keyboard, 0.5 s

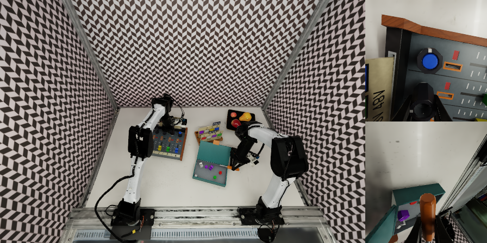R 267 796 342, -36 81 -47, 12 -46 -88, 15. L -69 803 583, 23 97 0, -1 0 -100, 27. Camera 879, 0 77 64, 100 0 0

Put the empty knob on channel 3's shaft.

R> x15 L> a3 r1 w1 x27
